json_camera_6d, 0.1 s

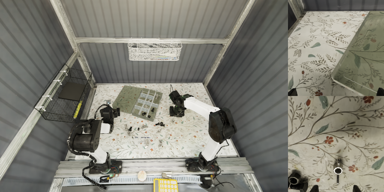R 234 151 910, -1 52 85, 99 11 -5, 40. L -268 101 947, -20 -42 88, 98 -8 19, 94. Camera 877, 0 -64 -77
{"right": {"position": [0.234, 0.151, 0.910], "rotation": [0.123, -0.845, 0.521, 0.992, 0.112, -0.053], "gripper": 0.040}, "left": {"position": [-0.268, 0.101, 0.947], "rotation": [0.007, -0.903, -0.429, 0.979, -0.082, 0.187], "gripper": 0.094}}

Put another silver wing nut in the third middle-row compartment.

{"right": {"position": [0.237, 0.159, 0.923], "rotation": [0.147, -0.838, 0.525, 0.989, 0.116, -0.090], "gripper": 0.040}, "left": {"position": [-0.268, 0.101, 0.947], "rotation": [0.006, -0.903, -0.430, 0.979, -0.083, 0.188], "gripper": 0.094}}
